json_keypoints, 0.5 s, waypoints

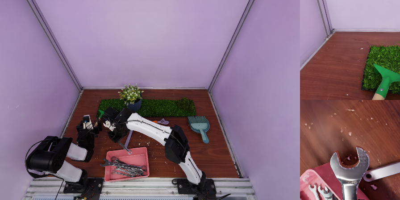R 206 135 150, -3 34 -94, 77 -59 -24, 13. L 344 335 115, 95 28 -14, 27 -96 -12, 93. Camera -132 -65 886, 65 1 -76, 1 -100 -1
{"right": {"points": [209.8, 93.8, 263.0, 193.5, 144.5, 154.2, 219.3, 124.8, 146.2]}, "left": {"points": [230.3, 301.0, 131.0, 359.3, 281.2, 107.9, 329.0, 389.0, 121.5]}}

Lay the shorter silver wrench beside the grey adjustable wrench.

{"right": {"points": [279.0, 124.8, 247.3, 286.2, 193.5, 148.6, 292.2, 176.8, 139.5]}, "left": {"points": [230.3, 301.0, 131.1, 359.4, 281.2, 108.1, 329.1, 389.0, 121.7]}}
